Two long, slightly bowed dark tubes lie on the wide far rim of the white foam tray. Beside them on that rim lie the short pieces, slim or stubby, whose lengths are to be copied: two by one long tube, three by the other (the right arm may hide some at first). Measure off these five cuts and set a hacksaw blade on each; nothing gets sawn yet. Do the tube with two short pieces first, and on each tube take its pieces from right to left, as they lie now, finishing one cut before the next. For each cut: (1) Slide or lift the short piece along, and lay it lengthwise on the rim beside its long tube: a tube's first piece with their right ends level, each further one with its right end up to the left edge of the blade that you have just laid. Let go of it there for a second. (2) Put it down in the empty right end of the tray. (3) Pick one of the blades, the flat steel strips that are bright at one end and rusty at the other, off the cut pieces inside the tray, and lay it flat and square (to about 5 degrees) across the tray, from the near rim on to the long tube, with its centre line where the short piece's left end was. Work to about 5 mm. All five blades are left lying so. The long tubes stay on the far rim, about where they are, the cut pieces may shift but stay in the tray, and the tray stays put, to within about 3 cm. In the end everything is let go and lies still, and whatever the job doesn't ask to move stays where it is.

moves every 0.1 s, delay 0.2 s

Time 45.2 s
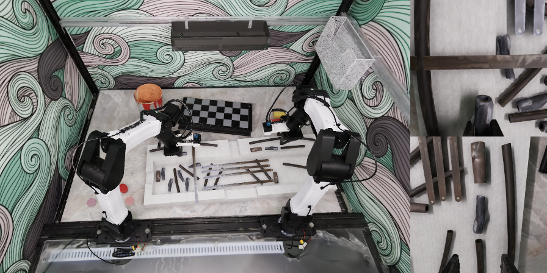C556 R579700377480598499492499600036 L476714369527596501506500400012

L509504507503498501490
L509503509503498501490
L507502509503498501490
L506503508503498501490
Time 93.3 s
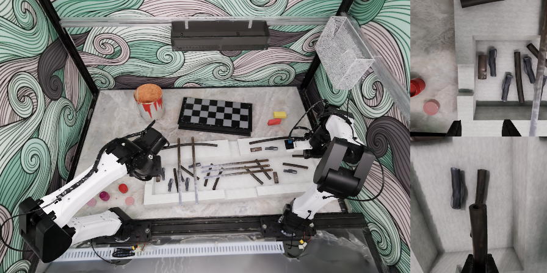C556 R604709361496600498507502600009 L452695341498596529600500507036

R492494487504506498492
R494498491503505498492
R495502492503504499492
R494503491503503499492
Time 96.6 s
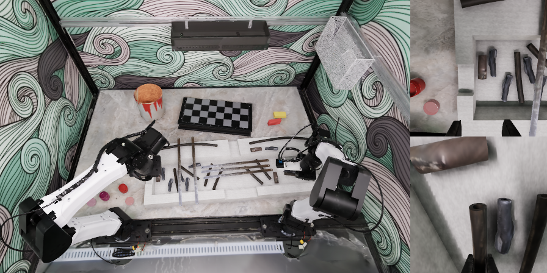C556 R598724348498600504518497598009 L452695341498596529600500507036

R498511494496500502492
R498509494497500501492
R499507496
R500505497
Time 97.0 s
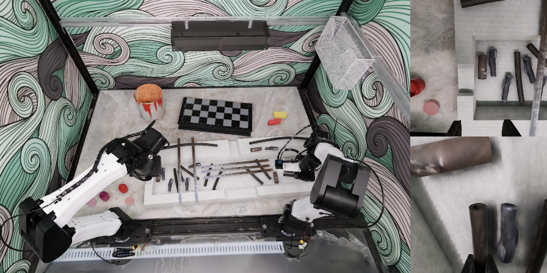C556 R597726347498600502518498598009 L452695341498596529600500507036

R500503499
R500503498
R500503498
R500503498
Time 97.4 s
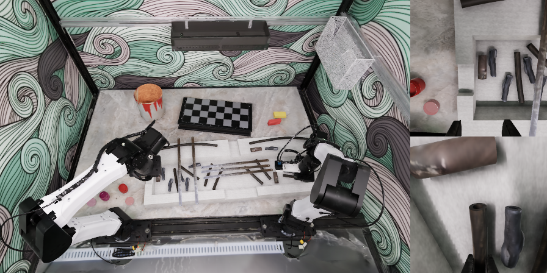C556 R597727347498600502518498598009 L452695341498596529600500507036

R500503498
R500502498
hold
hold
hold
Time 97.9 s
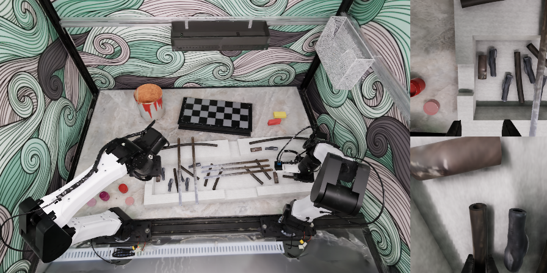C556 R597728346497600501518500598009 L452695341498596529600500507036

hold
R501500500499500500514
R501500500499500500510
R501499500500500500507
R501498501
R501498501
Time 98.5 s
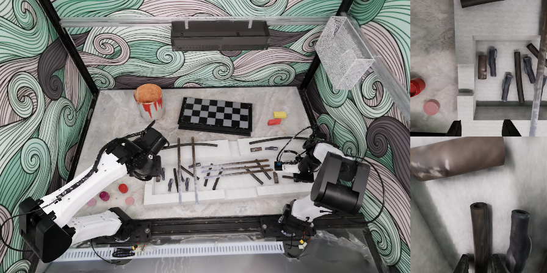C556 R597728346497600500518501598019 L452695341498596529600500507036

R501498501
R501498501
R498491496498500501500
R495484490495500502500
R495467490495500502500
R496453490496500502500
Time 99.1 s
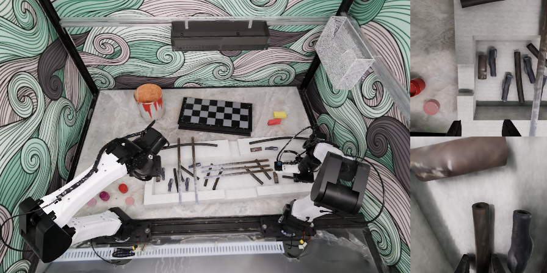C556 R597727346496600499518502598018 L452695341498596529600500507036

R492448496499500502500
R487450499500499503500
R472468502500497505500
R460483506500496507500
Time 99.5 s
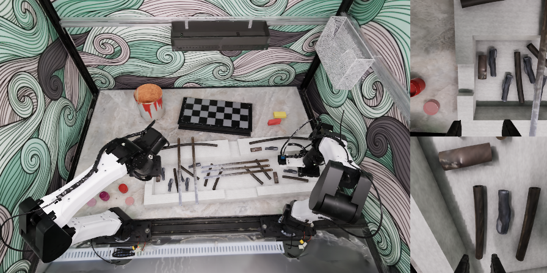C556 R597716346497600500518501598018 L452695341498596529600500507036

R457493506500497507500
R457497508502498508500
R456498511503499508500
R453499513504498508500
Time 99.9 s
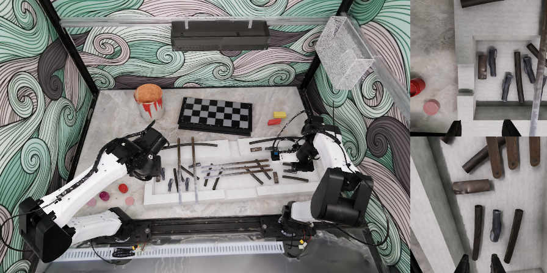C556 R587708349494600500510500600018 L452695341498596529600500507036

R465500510503500507500
R465501511503501507500
R461502511502500508500
R452503513502498508500
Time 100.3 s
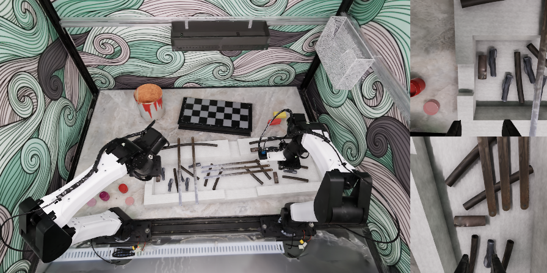C556 R575708351490599502504499600018 L452695341498596529600500507036

R463503511501499507500
R464502512502500508500
R460501514503500508500
R451501516503497509500
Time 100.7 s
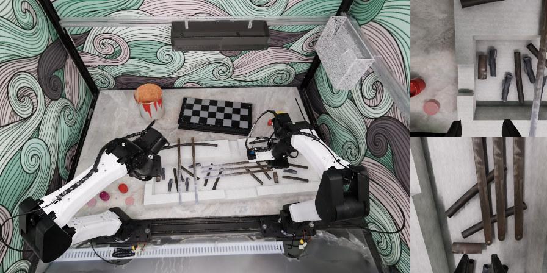C556 R564709352486599501500499600018 L452695341498596529600500507036

R461500514502499508500
R462500515503499508500
R458500515503499508500
R449500516503496509500
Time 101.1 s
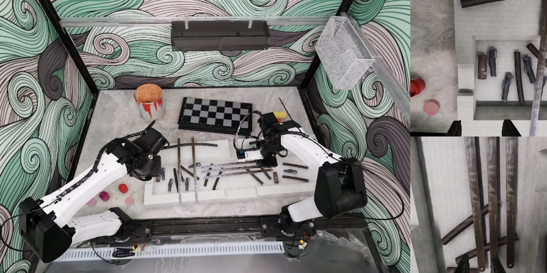C556 R553710354482598501495498600018 L452695341498596529600500507036

R460499514502498509500
R464504515503499508500
R466509513503500508500
R467510512502499507500
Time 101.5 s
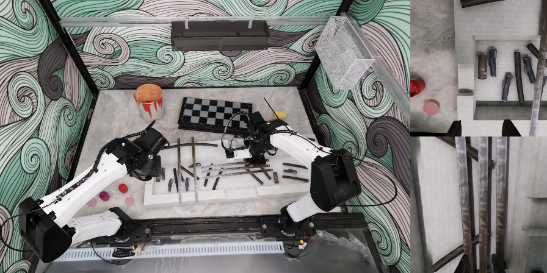C556 R542711357478598502491496600018 L452695341498596529600500507036

R475514510502500507500
R484515508501501506500
R488516505501500505500
R491517501499500504500
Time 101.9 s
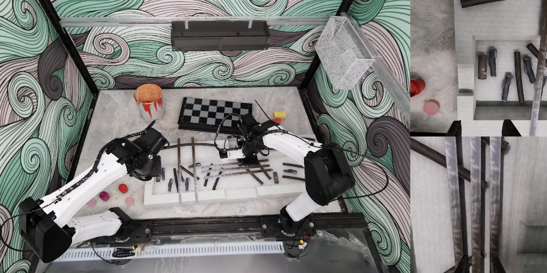C556 R536715359476597503490495599018 L452695341498596529600500507036

R491515499499500503500
R492513498499500503500
R493512496498500503500
R495512495497500502500
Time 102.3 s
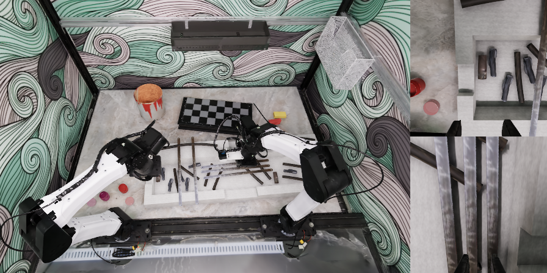C556 R535719359475597503490494599018 L452695341498596529600500507036

R495512494496500502500
R495510495497500502500
R494507496497500502500
R494505497498500503500
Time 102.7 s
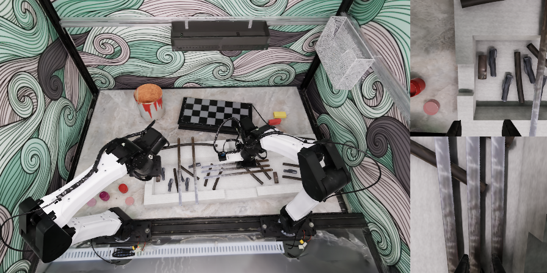C556 R536721359476597502490496599018 L452695341498596529600500507036

R494505497498500503500
R494504497498500503500
R494504497498500503500
R494504497
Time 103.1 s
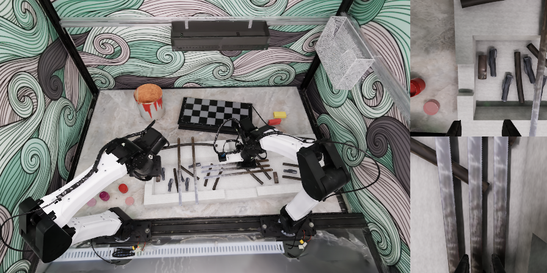C556 R536722358476597501490496599018 L452695341498596529600500507036

R496503498
R497501499
hold
hold
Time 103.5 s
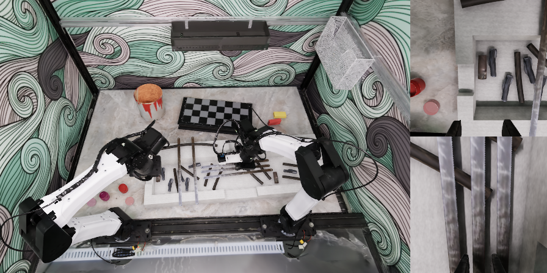C556 R535723358474597499490498599018 L452695341498596529600500507036

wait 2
R501503499499500499500
R502506498498499498500
R502508497497499498500
R502507498
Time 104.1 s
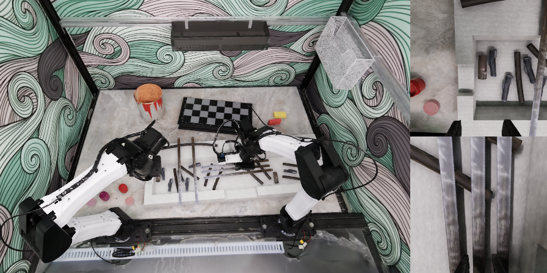C556 R534724357473596499490498599018 L452695341498596529600500507036

R502506498498499498500
R502506498
R502506498498499498500
R502504499
